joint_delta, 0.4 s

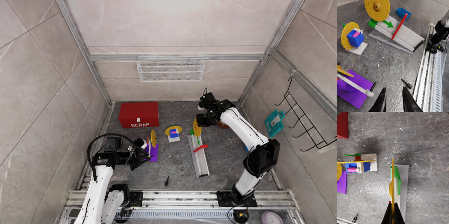R joints 25 101 100 -69 -4 18, 360 -129 210, 26 20 -94, 14 -97 -17, 3. L joints 4 47 41 -62 56 48, 162 172 204, 25 -83 -50, -88 -41 24, 24. Camera -116 60 901, 64 0 -77, 0 -100 0

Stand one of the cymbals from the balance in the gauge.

R495502459542498491497 L500500500500500500501
